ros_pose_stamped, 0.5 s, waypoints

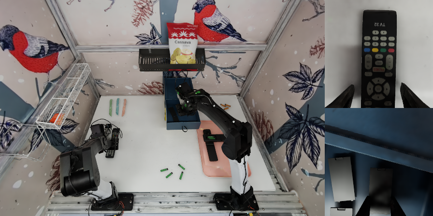R 437 -65 179, 40 9 -91, 27 -96 3, 31. L 306 373 24, 44 -1 -90, 0 -100 1, 68. Camera -116 53 880, 64 1 -77, 0 -100 -1
right_pose: {position: {x: 0.4369, y: -0.0653, z: 0.1786}, orientation: {x: -0.968, y: -0.138, z: -0.210, w: 0.015}}
right_gripper: {position: 0.0305}
left_pose: {position: {x: 0.3065, y: 0.3732, z: 0.0239}, orientation: {x: 0.974, y: 0.000, z: 0.226, w: 0.003}}
left_gripper: {position: 0.0679}

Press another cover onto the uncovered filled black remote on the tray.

right_pose: {position: {x: 0.3939, y: -0.1054, z: 0.2310}, orientation: {x: -0.934, y: -0.273, z: -0.223, w: 0.051}}
right_gripper: {position: 0.0233}
left_pose: {position: {x: 0.3073, y: 0.3730, z: 0.0357}, orientation: {x: 0.972, y: 0.000, z: 0.235, w: -0.003}}
left_gripper: {position: 0.0684}
